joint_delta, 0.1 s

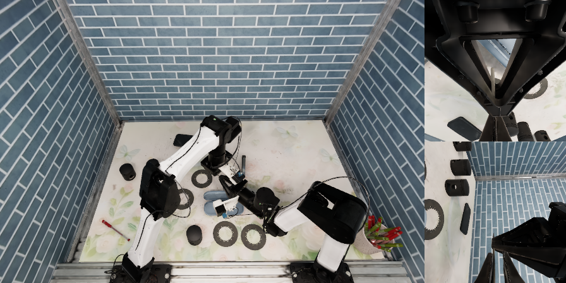R joints 49 104 26 78 2 -91, 291 21 158, 68 73 0, 0 0 100, 13. L joints -40 124 125 -91 0 93, 319 45 165, 0 1 -100, -74 68 1, 2. Camera -130 62 889, 64 0 -77, -1 -100 0

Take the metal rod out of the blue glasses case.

R498504501497499501499 L499500495502499499498
